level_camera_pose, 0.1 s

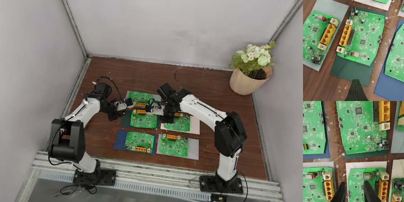R 75 872 439, -23 97 6, 17 -2 99, 28. L -138 871 468, 52 83 17, 23 5 -97, 2. Camera 959, 1 84 54, 100 -2 0
R519718360477597506517498599028 L466718367552583517523505403002

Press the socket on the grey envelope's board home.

R528718351488599502515499599028 L468718362546585524516518403002
